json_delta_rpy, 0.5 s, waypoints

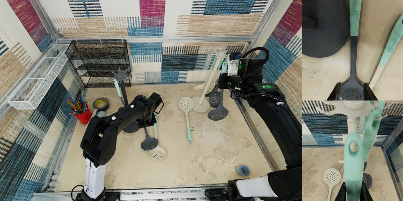R 444 -296 343, 85 -6 -52, -5 -100 4, 18. L 347 86 81, 14 6 -99, 25 -97 -3, 32. Camera -47 57 795, 63 -1 -78, -3 -100 -1

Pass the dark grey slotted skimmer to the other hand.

{"right": {"position": {"x": 7.4, "y": 2.5, "z": 25.6}, "rotation": {"roll": 1.2, "pitch": -6.0, "yaw": -1.1}, "grip": 0.00}}
